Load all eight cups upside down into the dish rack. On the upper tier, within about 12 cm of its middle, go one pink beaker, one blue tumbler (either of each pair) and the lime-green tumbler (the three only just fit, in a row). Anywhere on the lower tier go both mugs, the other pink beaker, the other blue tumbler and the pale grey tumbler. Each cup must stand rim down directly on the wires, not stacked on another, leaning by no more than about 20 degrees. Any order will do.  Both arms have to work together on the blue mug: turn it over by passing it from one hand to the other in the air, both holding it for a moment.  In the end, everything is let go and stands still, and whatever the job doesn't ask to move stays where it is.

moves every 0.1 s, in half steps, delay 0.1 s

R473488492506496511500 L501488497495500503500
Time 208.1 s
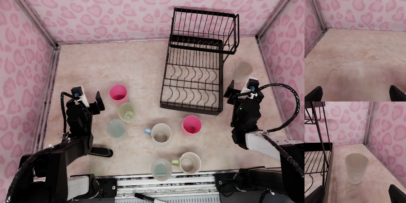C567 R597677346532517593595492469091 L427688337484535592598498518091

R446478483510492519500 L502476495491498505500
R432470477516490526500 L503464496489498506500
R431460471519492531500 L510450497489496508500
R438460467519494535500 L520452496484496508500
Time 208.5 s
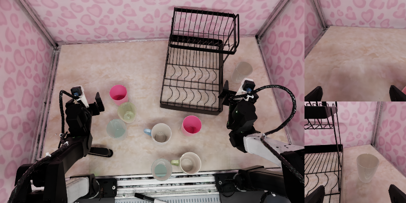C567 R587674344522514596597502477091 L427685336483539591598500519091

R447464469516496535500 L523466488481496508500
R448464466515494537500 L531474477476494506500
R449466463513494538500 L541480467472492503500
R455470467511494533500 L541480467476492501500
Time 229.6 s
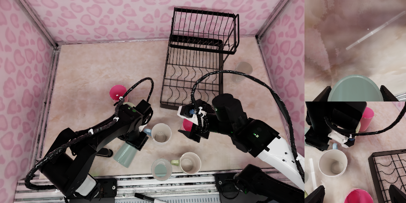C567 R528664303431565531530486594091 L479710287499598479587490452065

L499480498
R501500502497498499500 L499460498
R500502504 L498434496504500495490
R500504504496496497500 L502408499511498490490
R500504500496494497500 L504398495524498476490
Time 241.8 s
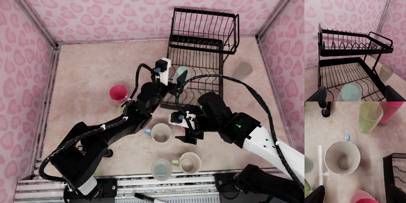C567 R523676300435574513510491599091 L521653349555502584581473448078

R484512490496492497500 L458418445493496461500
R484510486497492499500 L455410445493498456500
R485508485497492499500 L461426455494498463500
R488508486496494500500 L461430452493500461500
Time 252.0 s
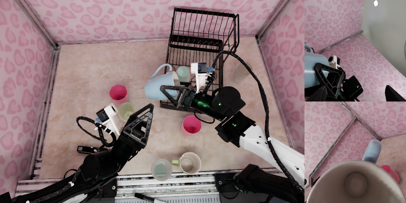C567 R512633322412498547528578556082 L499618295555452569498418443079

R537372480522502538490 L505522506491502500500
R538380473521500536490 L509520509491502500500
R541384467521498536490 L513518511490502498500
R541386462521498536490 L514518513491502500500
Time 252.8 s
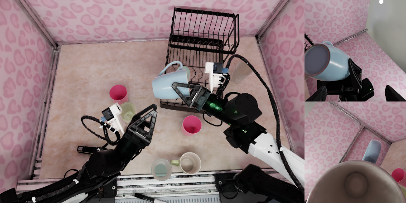C567 R517625318413487547516584551082 L501622297555456571500415447079

R535400468525500530490 L506494508495500496500
R535400468524500528490 L506494508495502496500
R533402472526500527490 L506496508495502496500
R530402475526500525490 L506500508495502496500
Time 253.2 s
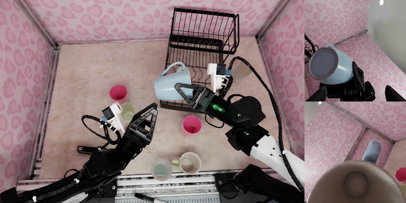C567 R518623317413485547512586550082 L501621298555456571499415447079

R526408477527502522490 L505502506
R525412478526502520490 L505500504
R525414478528502519490 L503498505
R525414478528502519490 L502498504
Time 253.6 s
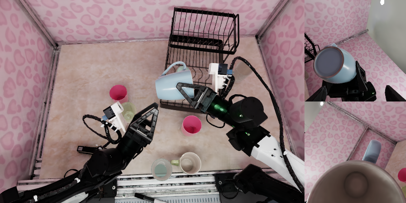C567 R519622316413483547510586550082 L502622298555456571499414448079

R523418479528502519490 L502498504
R517432484522502516490 L498494501
R509450491517500511490 L498494501
R505468497510500506490 L498496501
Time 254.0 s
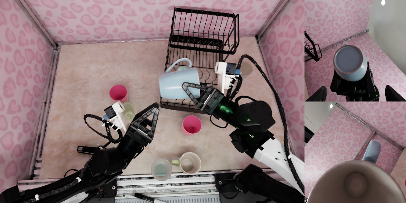C567 R521615314415474545505582557082 L502622299555457571498414449079

R502480499506500503490
R498492501
R497502504
R497508504
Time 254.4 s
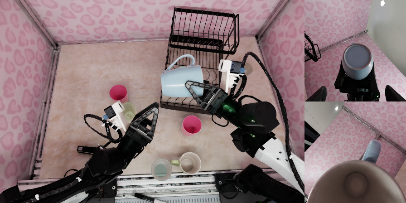C567 R522611313416469544503579561082 L502621299555456571497414449079

R496508505
R497508504
R497508504
R497508504
R497508504
R497506504
R498504501
hold
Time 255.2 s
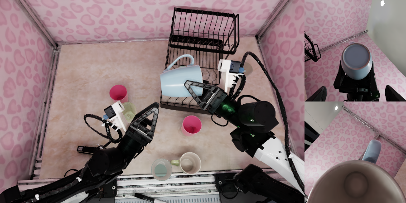C567 R522611314415470544503580560082 L502621299555456571497414449079

hold
hold
hold
hold
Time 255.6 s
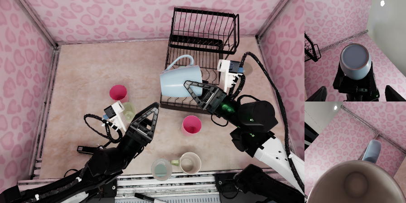C567 R522612314415471544504580560082 L502621299555456571497414449079

L508490516501500497512
L515480533502502495512
L525470543503502494507
L526464541503504492500
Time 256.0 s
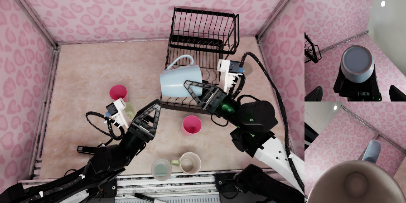C567 R522612314415471544504580560082 L504620304553456572498414449090

L527464531503506494500
L525468525503506494500
L517480516503506496500
L516486514
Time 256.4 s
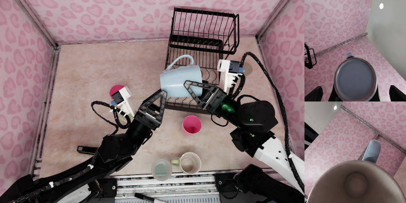C567 R522612314415471544504580560082 L508615309552454572495415448090

L514486513
L514486513
L514490513
L515496510
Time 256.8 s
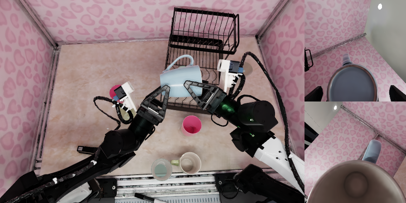C567 R522612314415471544504580560082 L509613311552452571494415447090

L515496512
L516496514
L516498514
L514502513
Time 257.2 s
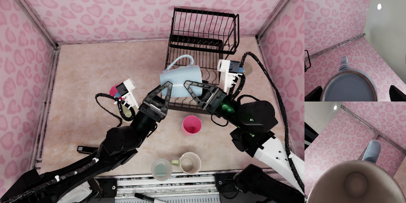C567 R522612314415471544504580560082 L511611313552451570493416447090

L511506508497504504500
L509508504497504504500
L508506503
L506506503
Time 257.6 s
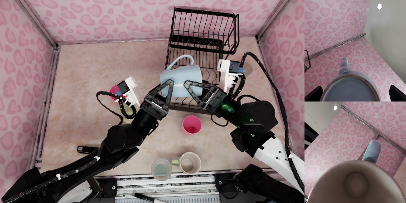C567 R522612314415471544504580560082 L511611314552452570493415447090

L506506503
L505504502
L504504500
hold
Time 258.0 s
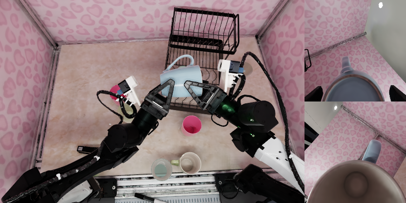C567 R522611314415471544504580560082 L512611314554453570494415448090

hold
L500500500500500500460
L500498500500500500460
L500498500500500500460
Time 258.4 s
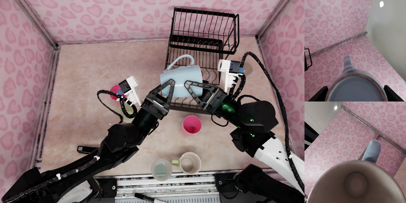C567 R522611314415471544504580560082 L512612314554454570494415448074

L500498500500500500460
L500498500500500500460
hold
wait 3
R499502503500500500514
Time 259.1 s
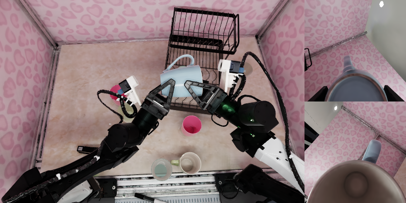C567 R522611314415471544504580560082 L512612314554454570494415448074

R499502503500500500510
R498502501500500500509
R498506501 L496496497
R498506501 L496496497
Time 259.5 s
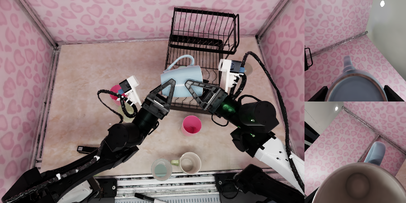C567 R522611314416470544503579561090 L513612314555454570494414449074

R498508501 L496496497
R507510496 L496496497
R518514491 L496496497
R530518484 L496496497
R538524478 L497496499
R542532473 L494496501
R543538471494496497500 L489496506501492497490
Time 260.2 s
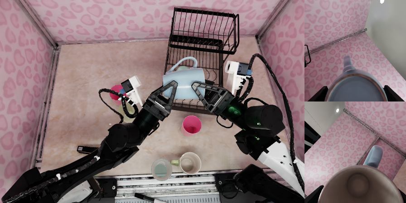C567 R528610312417468546504578562090 L514612313558454568492415449074

R554544487491502491500 L488510515500490504490
R561546504488508486500 L492526523498488513490
R560550532484514479500 L497548533496488522490
R553558549477518474500 L504566538494490532490
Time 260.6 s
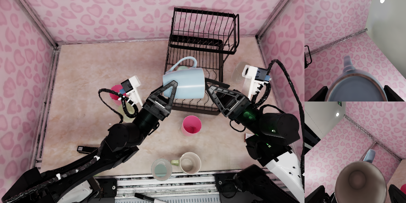C567 R540608311422466552510575565091 L512614316555457572499414449074

R533572559469516471500 L517564525495500530490
R533576566466518470500 L529568521494504532490
R538580573465522468500 L538568521494508535490
R536580569466520470500 L536558517496510531490
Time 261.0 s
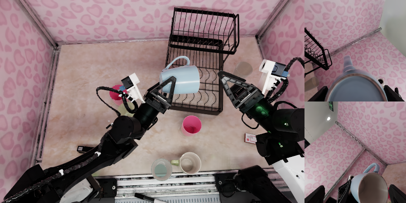C567 R549610319427476564526576559091 L513625322557471577516412455074

R536586569466520470500 L545550526495510534490
R535594570465520471500 L556534534497510533490
R533594566465520471500 L559518535499510528490
R530598566465520471500 L566512535501508527490
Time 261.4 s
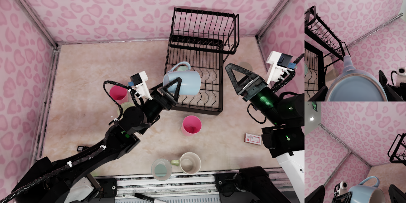C567 R555614329433489574542576550091 L519636329561489578534414461074

R529600564467520472500 L569514536499508528490
R532604565469520471500 L573514541499508528490
R536612565467522468500 L576520541498506530490
R540614563466522466500 L577526539497506533490
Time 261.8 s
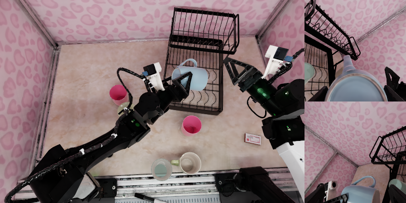C567 R560622338441502581556573539091 L527641337562502579548420465074

R538604550469520467500 L569522529498506530490
R546608544468520465500 L566528517497506533490
R552614538466520461500 L560530511495506534490
R548606531467518468500 L549522508499506528490
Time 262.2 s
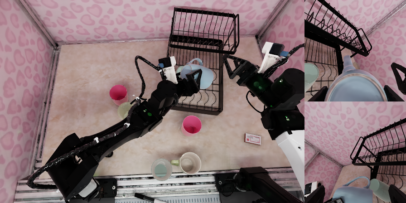C567 R566630345451516586570565528091 L536648343560518578563429468074

R551612525466518466500 L545526504499506528490
R558616519464518465500 L541530501498504530490
R554606517465516468500 L538522500498504526490
R555612514464516467500 L538520496498506526490
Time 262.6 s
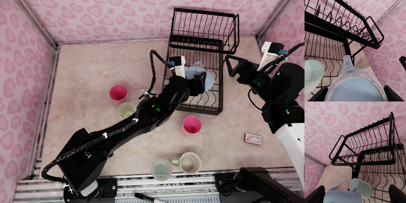C567 R573638350462527588581557517091 L540654344557530577573439470074

R556616511464514467500 L536522495499506528490
R554614508465514468500 L534520496500506525490
R557618506464514467500 L536524495501506527490
R557618506464512467500 L532528492498506530490
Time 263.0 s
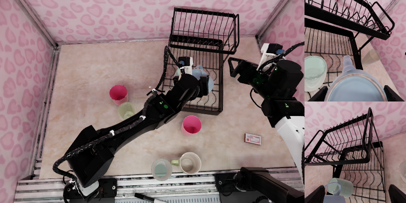C567 R582649353476541588590543505091 L543660344552542575582452470074

R556616504465512468500 L532524492500506530490
R558620503465512468500 L529524491499504532490
R557620502466510466500 L525526491500504534490
R554614499468508469500 L523524492499502532490
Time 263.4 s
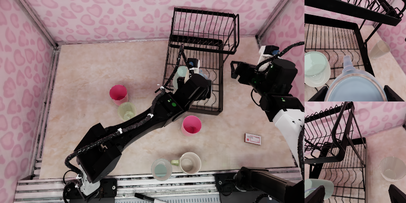C567 R590660357489551585596528495091 L546665344545552573589467469074

R556616500469508471500 L513526491498502535490
R555612498472506472500 L507526492498500535490
R550608496474504475500 L503524492500498534490
R533592489476502483500 L503516492500498522490
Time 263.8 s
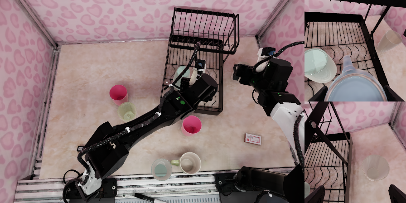C567 R598669360501557582599513490091 L547669343535560572593482469074

R527588486477502487500 L500514491500498521490
R523586483477500490500 L498512492500498518490
R523590483477500492500 L500508496501498515490
R521592480477500494500 L500506496502498512490
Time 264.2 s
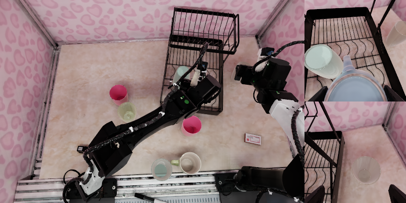C567 R602672362506558582599506489091 L545672343528564571595492470074

R515586476478500496500 L503506496502498512490
R510582477478500498500 L504504495503498510490
R508580477477500499500 L507502496502500508490
R510582477477500499500 L506502495502500508490
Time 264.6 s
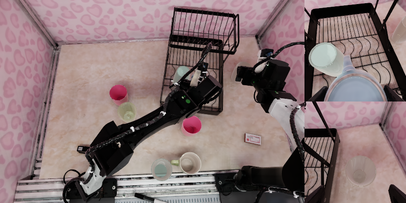C567 R605675363508558581599502489091 L543673342523566571596498471074

R512584476477500499500 L507502496502500508490
R507576474478500500500 L510500497503498505490
R503572471478500500500 L512500496
R499570471477500503500 L512500496
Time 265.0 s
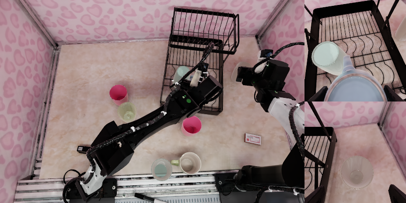C567 R606677363509558581599500489091 L542673342521567571596502471074

R498570470477500503500 L513500495
R498572470477500503500 L514498497
R498570470478500505500 L512498498
R497564472480500504500 L508498498
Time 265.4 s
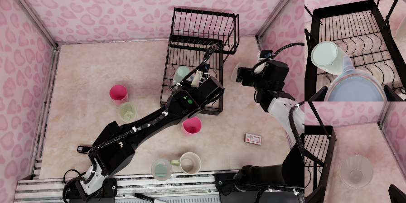C567 R606680362509560579599500489091 L544673342520567572596502471074

R499542480484500504500
R498520488490500503500
R499506494
hold
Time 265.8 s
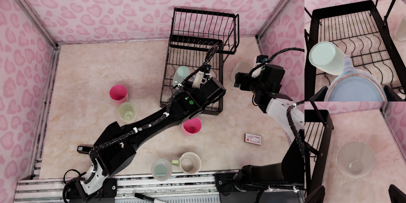C567 R606686359509566575599500488091 L544673342520566572596503471074

hold
R499496503
R499494503
R499494503
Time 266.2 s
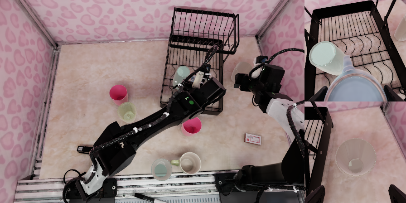C567 R606686359509567574599500488091 L544673342520566572596502471074

R499494503
R500494504
R500494504
R499494503
R499494503
R503508523 L502494499
R505522545 L505488497
R507534560 L505506497
R507540564 L503526496
R505520547506500499500 L500534496
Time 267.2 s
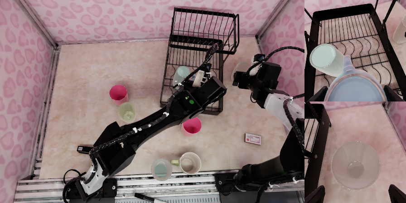C567 R607693365508569572599500488091 L545672342521565573596501471074

R503510544509500500500 L499554494
R504502541511500499500 L496566493
R502502538509500500500 L496560493
R501508531506500499500 L496558493
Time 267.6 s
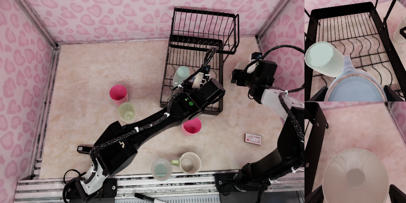C567 R608696370509568573599500489091 L545677342521565573596501471074

R500506525 L499548494
R499504523 L497542495
R500504521 L497540495
R500504521 L496542493
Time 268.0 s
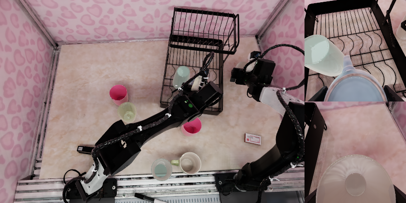C567 R608697372509567573599500489091 L545681342521565573596501471074

R500504521 L496542493
R499502516 L495538491
R498502514 L495538491
R498502514 L494540492
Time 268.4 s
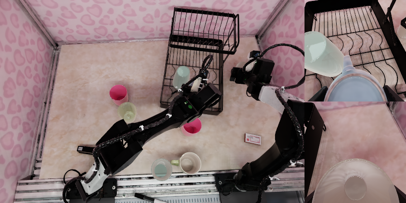C567 R608698374509567574599500489091 L545683342522565573596500471074

R498502514 L494538492
R498502514 L494534492
R499500512 L494530492
R498498510 L494524492
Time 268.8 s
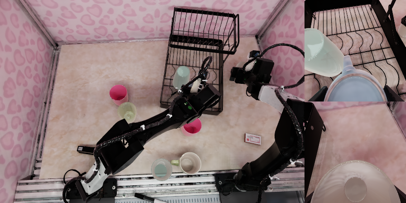C567 R608699374509567574599500489091 L545685343522565573596500471074

R498498510 L493524490
R497498508 L493524490
R499500507 L493522490
R500500504 L496514493
